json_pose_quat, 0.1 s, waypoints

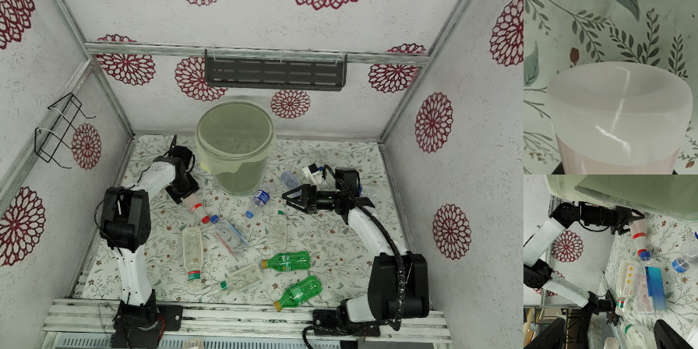R 317 -117 212, 13 96 -24, 23 -26 -94, 71. L 419 256 29, 12 2 -99, 66 -74 7, 53. Camera -92 -26 956, 56 0 -83, 2 -100 2
{"right": {"position": [0.317, -0.117, 0.212], "rotation": [0.604, -0.786, -0.051, -0.121], "gripper": 0.071}, "left": {"position": [0.419, 0.256, 0.029], "rotation": [0.014, 0.932, 0.357, 0.059], "gripper": 0.053}}

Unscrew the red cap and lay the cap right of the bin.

{"right": {"position": [0.317, -0.116, 0.212], "rotation": [0.606, -0.785, -0.049, -0.118], "gripper": 0.070}, "left": {"position": [0.421, 0.256, 0.031], "rotation": [0.015, 0.931, 0.359, 0.061], "gripper": 0.036}}
